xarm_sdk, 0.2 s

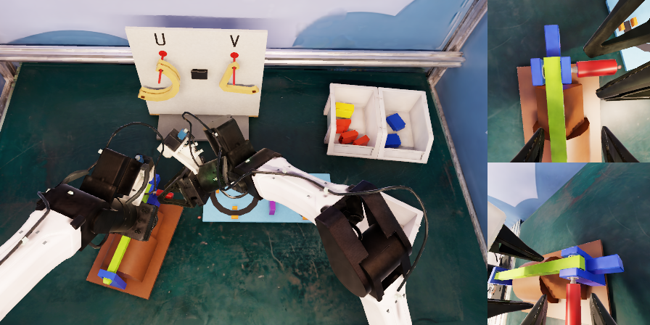R 343 122 95, -12 87 -47, 79 -20 -58, 40. L 289 173 98, 32 -15 -94, -33 -94 4, 57. Camera -2 -3 859, 48 -4 -88, -2 -100 3
right.set_servo_cartesian([343.1, 122.1, 95.3, -129.5, -41.7, 36.7])
right.set_gripper_position(346)
left.set_servo_cartesian([289.3, 173.0, 97.8, 177.6, -20.6, -18.5])
left.set_gripper_position(497)

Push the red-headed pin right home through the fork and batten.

right.set_servo_cartesian([344.1, 118.2, 91.5, -129.6, -41.1, 36.4])
right.set_gripper_position(354)
left.set_servo_cartesian([291.2, 185.1, 96.7, 179.7, -20.0, -16.7])
left.set_gripper_position(845)
